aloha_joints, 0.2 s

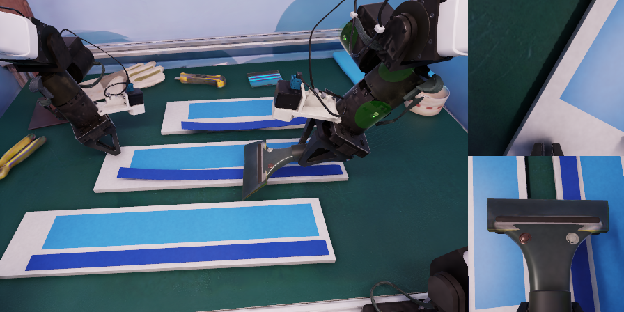R joints 12 76 51 -49 -31 -68, 239 -163 115, 10 55 -83, 99 -12 4, 29. L joints -7 119 82 -51 17 52, 378 205 25, 0 -29 -96, -87 -48 15, 7. Camera -98 -37 462, 70 -2 -71, -6 -100 -3
[-0.128, 2.073, 1.438, -0.898, 0.299, 0.901, 0.08, 0.212, 1.330, 0.891, -0.850, -0.534, -1.179, 0.31]

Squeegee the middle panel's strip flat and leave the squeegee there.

[-0.126, 2.090, 1.430, -0.909, 0.262, 0.904, 0.07, 0.054, 1.374, 0.991, -1.037, -0.582, -1.424, 0.24]
